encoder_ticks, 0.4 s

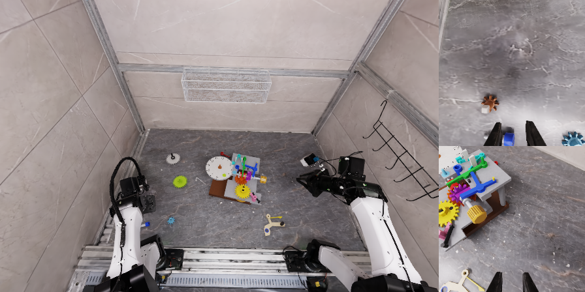R joints -12 56 52 -51 -34 -39, 259 -264 222, 59 45 -67, 61 -79 1, 20. L joints 25 50 31 -47 1 12, 188 384 90, 39 14 -91, 22 -97 -6, 23. Camera -119 83 849, 65 -1 -76, 1 -100 3
1916,2686,2641,1470,1665,1604,20,2332,2612,2396,1515,2062,2181,23

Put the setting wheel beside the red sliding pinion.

1916,2686,2641,1470,1665,1604,20,2481,2618,2368,1566,2135,2329,23
